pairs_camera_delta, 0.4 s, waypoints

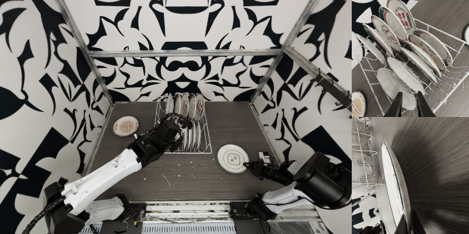R 402 276 776, -64 -9 76, 47 74 49, 5. L 0 84 654, 34 -14 93, 69 71 -15, 18. Camera 803, 1 -63 -78

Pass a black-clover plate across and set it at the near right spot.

R: position x=-10 y=+18 z=-7 rotation rx=-3.8 ry=-3.0 rz=+2.2 grip=+22 | L: position x=-42 y=+13 z=+7 rotation rx=-15.1 ry=+3.9 rz=-16.9 grip=-1
